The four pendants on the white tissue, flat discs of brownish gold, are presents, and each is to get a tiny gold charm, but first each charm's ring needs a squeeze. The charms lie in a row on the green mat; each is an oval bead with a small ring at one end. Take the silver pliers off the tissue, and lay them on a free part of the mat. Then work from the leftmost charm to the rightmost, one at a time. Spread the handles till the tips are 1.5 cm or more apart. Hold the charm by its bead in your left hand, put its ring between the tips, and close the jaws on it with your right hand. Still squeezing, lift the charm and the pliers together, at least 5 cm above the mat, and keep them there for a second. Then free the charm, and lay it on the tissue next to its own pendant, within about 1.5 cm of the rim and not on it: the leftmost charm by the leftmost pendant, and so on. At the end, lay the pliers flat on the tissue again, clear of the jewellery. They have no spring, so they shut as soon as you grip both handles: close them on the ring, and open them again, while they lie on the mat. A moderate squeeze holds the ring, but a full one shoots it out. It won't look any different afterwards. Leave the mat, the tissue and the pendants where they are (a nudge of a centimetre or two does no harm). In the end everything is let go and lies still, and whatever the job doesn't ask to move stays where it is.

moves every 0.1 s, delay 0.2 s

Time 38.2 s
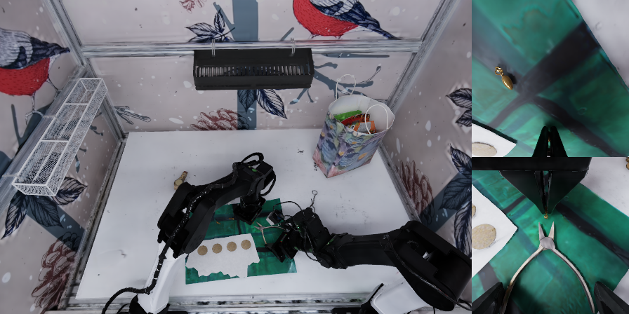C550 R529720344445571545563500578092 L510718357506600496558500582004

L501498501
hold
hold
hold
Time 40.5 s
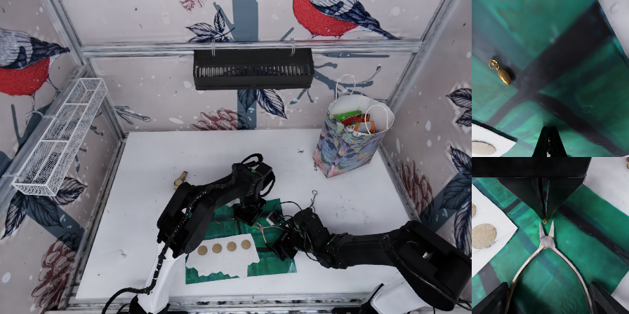C550 R529720344445571544563500578079 L511718355510599493558500582004

R500500501500500500489
R500500501500500500492 L500502501
hold
hold
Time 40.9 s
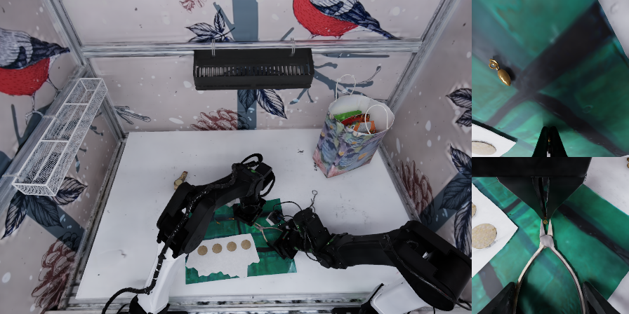C550 R529720344445571544563500578064 L511718355510599493558500582004

hold
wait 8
R499499500500500500490
R499499500500500500490
R500499500500500500494
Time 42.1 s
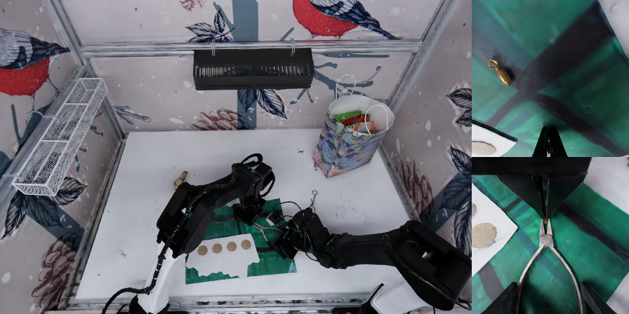C550 R529720344445571544563500578058 L511718356510599493558500582004

hold
hold
hold
hold
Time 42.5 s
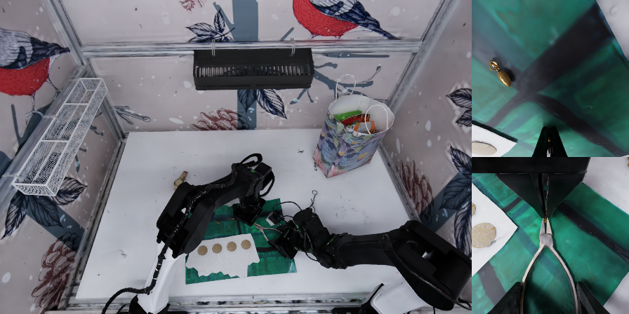C550 R529720344445571544563500578056 L511718356510599493558500582004

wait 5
R500498500 L500499500
R500497500 L501497500
R500493500 L501493501
R500490500 L502490501
R500485500 L502484501
R498480501 L501479502
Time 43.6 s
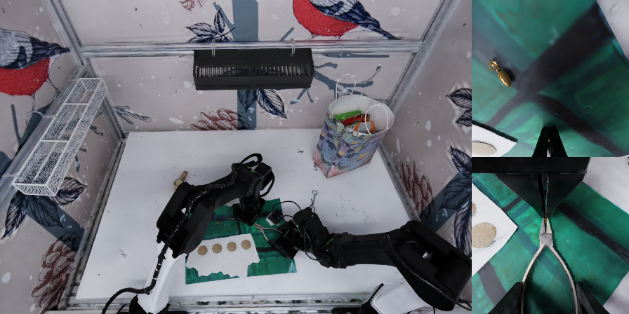C550 R529720343446572543563500578055 L512718355511599492558500582004

R497474502 L500471504
R497470503502500502500 L499466504
R497469504502500502500 L499464504
R497469503502500503500 L499463504
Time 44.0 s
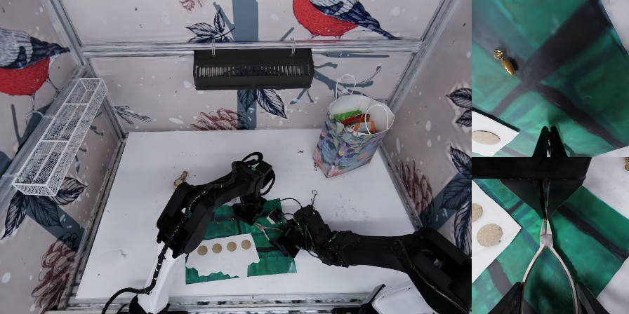C550 R529714343447573543563500578055 L512714355511599491558501582004

R497473503502500503500 L498465504503499501500
R497476503502500503500 L498466504503499500500
R496481503 L498470503504500500500
R496484503 L498473503504500500500
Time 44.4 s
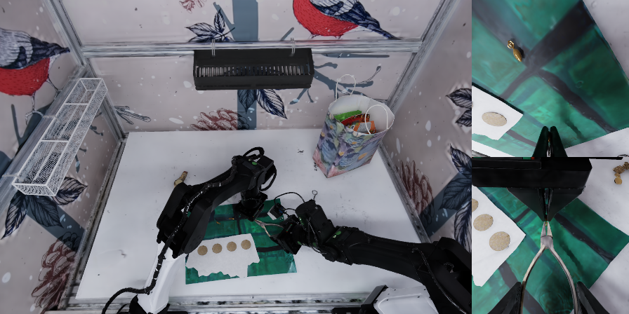C550 R529708343446573543563500578055 L512709355510599490558502582004

R496487503502500503500 L498476504504500500500
R496489503502500503500 L498477504504500500500
R496490503502500503500 L498478504504499500500
R496490503502500503500 L498479504504499500500
